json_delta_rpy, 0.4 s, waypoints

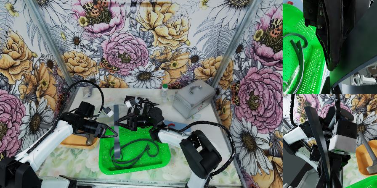R 253 68 279, -16 98 12, 75 20 -63, 11. L 207 79 242, -14 -93 -33, -53 -21 82, 4. Camera -117 -58 877, 68 2 -73, 2 -100 -1

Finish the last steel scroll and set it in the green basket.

{"right": {"position": {"x": -0.5, "y": -1.0, "z": 5.2}, "rotation": {"roll": 0.5, "pitch": -0.3, "yaw": 0.0}, "grip": 0.00}, "left": {"rotation": {"roll": 0.0, "pitch": -0.1, "yaw": 0.0}, "grip": 0.43}}
